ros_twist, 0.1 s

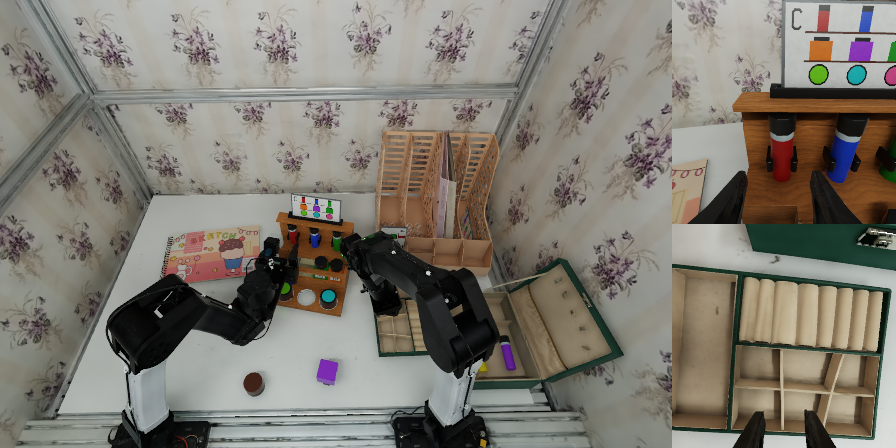R 272 -222 75, -1 -37 -93, -99 -13 6, 26. L 416 48 147, 97 -22 0, -22 -97 1, 46. Camera -127 -76 873, 65 -1 -76, -2 -100 0

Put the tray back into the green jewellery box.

right_twist: {linear: {x: 0.001, y: 0.009, z: 0.002}, angular: {x: -0.02, y: -0.01, z: 0.03}}
right_gripper: {position: 0.026}
left_twist: {linear: {x: 0.004, y: 0.002, z: 0.002}, angular: {x: 0.00, y: 0.00, z: 0.00}}
left_gripper: {position: 0.046}
